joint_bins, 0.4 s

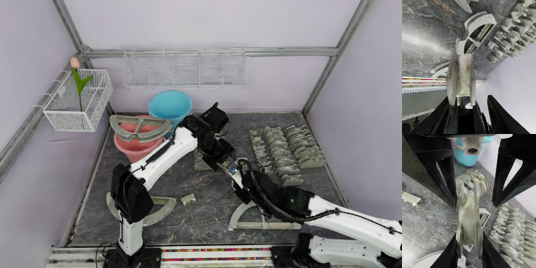R joints 60 61 47 -28 29 -4, 225 -81 193, 75 31 -59, 59 -71 38, 32. L joints -44 109 110 -70 26 -83, 266 -44 218, -7 -55 -84, 59 -70 41, 58. Camera -122 62 864, 64 -1 -77, -1 -100 0

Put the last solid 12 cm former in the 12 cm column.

101 127 133 101 131 159 0 134 122 130 116 120 178 162
